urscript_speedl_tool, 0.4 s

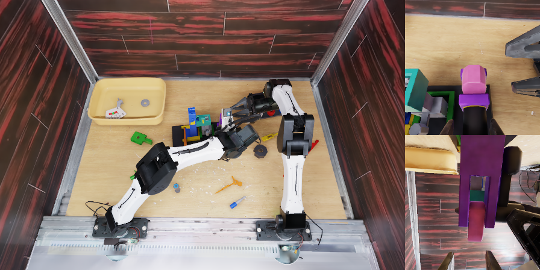R 119 823 571, -97 22 -9, 11 5 -99, 29. L 81 857 520, -11 52 85, 99 1 12, 34. Camera 981, -1 87 49, 100 1 0

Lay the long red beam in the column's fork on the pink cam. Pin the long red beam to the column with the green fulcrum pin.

speedl(in_tool([-0.001, 0.001, 0.002, 0.00, 0.00, 0.00]), a=5) # right
rq_move(176) # right
speedl(in_tool([-0.002, 0.000, 0.001, 0.00, 0.00, 0.00]), a=5) # left
rq_move(163) # left
